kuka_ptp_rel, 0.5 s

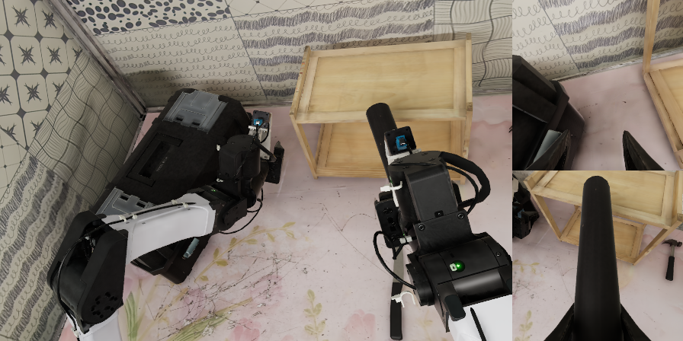R joints 23 70 69 -38 3 1, 341 -173 259, 72 23 -65, 32 -95 1, 37. L joints -26 118 75 15 -28 5, 538 126 111, 90 6 -44, -6 -96 -27, 51. Camera 0 -205 866, 50 36 -79, 19 -93 -30

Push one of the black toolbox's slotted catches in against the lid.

R: PTP_REL {A1 -7.22, A2 10.92, A3 -11.36, A4 6.88, A5 -30.63, A6 -33.88}
R: GRIP(0.0)
L: PTP_REL {A1 4.73, A2 -1.10, A3 3.79, A4 -7.32, A5 9.60, A6 -7.48}
L: GRIP(50.4)
